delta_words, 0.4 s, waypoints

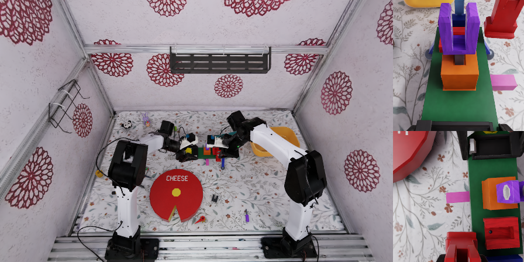R 115 752 485, -45 89 6, 5 -4 100, 22. L -5 810 531, 87 49 2, 1 1 -100, 60. Camera 885, 0 77 64, 100 0 0

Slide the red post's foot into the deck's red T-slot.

R left 5 down 6 away 5 tipnear 2 ccw 3 tipleft 3 close 12 L down 3 tipaway 0 close 11
